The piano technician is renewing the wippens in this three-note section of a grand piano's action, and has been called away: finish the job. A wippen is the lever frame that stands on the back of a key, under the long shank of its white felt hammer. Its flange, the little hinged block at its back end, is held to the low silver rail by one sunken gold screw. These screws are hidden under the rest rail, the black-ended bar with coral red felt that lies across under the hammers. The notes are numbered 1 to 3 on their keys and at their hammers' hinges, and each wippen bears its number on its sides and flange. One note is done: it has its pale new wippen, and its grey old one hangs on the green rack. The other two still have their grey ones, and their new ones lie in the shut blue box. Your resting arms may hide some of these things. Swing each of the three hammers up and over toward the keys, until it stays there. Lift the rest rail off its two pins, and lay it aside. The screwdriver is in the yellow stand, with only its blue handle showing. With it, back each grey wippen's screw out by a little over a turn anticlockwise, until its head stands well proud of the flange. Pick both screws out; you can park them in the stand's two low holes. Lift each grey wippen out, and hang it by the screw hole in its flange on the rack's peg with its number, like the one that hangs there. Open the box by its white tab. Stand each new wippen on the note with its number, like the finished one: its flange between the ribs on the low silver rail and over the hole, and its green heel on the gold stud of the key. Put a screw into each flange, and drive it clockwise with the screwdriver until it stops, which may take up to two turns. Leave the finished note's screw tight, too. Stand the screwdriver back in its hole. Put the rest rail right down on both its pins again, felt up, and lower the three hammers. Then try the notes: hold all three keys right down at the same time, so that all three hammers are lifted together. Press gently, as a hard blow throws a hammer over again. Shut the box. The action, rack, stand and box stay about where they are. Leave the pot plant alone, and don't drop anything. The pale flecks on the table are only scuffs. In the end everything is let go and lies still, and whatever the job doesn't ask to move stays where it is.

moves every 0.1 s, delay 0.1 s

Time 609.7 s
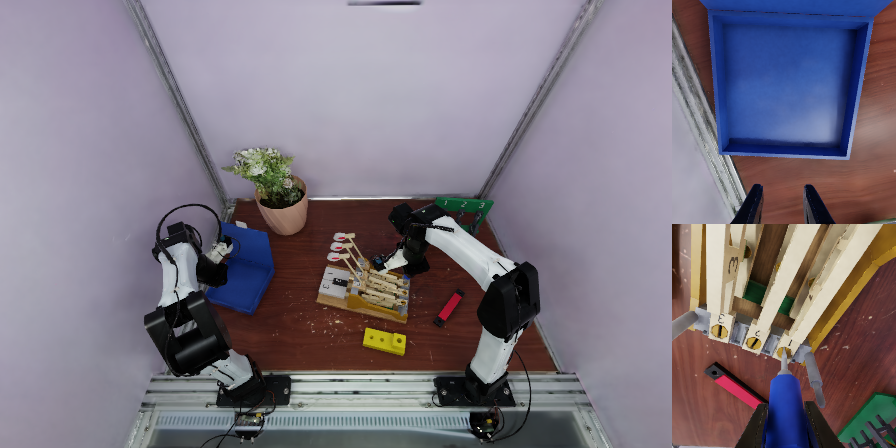C550 R555687356505600499485501599023 L410688351506598518596500470024

hold
R500499501501522499490
R501499502501544499490
R501500503502562499490
R502500503502571499490
R503499503502576499490
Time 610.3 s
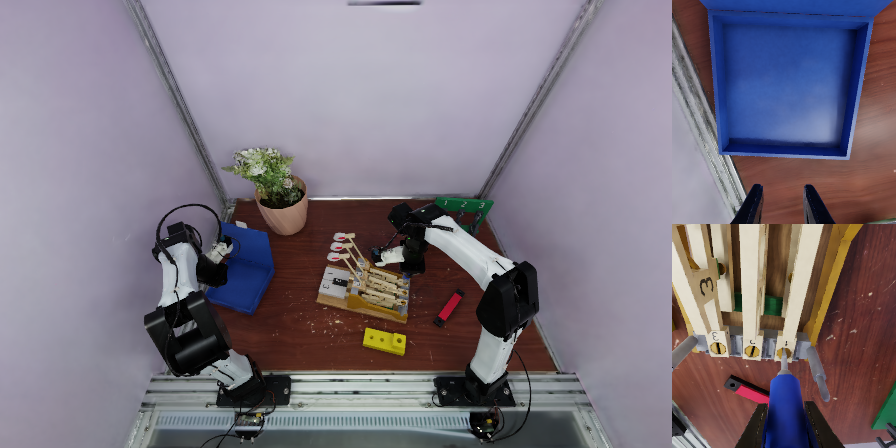C550 R555687356505600499521500598023 L410688351506598518596500470024

R503499503503579499490
R503499502503580500490
R503499502503581500490
R504499502503581500490
R503499502503582500490
